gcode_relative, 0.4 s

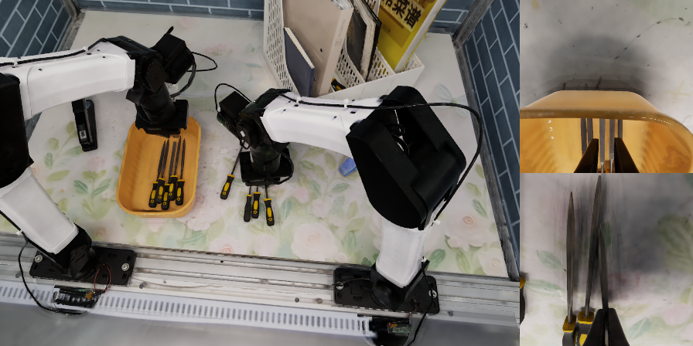R 206 -52 27, -6 -2 -100, 20 -98 1, 4. L 298 172 61, 9 2 -100, 9 -100 -1, 17. Camera -96 -63 710, 43 3 -90, 9 -100 0

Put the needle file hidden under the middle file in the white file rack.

T1 G91 G1 X18.9 Y-15.0 Z34.0 A4.3 B-13.2 C0.9 S0.0
T2 G91 G1 X0.5 Y44.0 Z16.5 A-0.2 B0.1 C-0.1 S16.5
